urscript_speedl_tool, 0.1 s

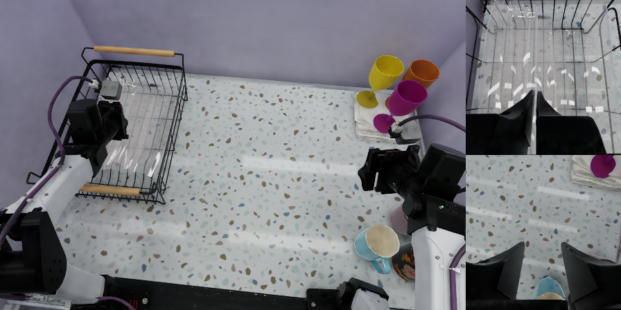R 339 666 288, -8 63 77, 100 1 10, 56. L -320 730 470, 6 50 86, 100 3 -9, 4. Camera 867, 0 90 44, 100 0 0

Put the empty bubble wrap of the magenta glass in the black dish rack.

speedl(in_tool([0.000, 0.000, 0.000, 0.00, 0.00, 0.00]), a=5) # right
rq_move(88) # right
speedl(in_tool([-0.024, 0.009, 0.018, 0.02, -0.03, -0.02]), a=5) # left
rq_move(254) # left
